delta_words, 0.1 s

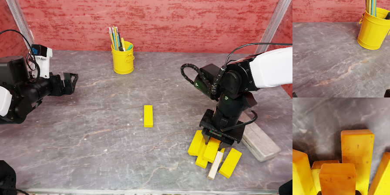R 204 455 303, 1 100 -2, 86 -2 -52, 29. L -269 378 504, 22 30 93, 97 -11 -20, 90. Camera 495, 2 68 73, 100 -2 0

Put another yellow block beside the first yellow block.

R left 7 up 42 away 9 tipaway 1 ccw 3 tipleft 1 close 10 L right 0
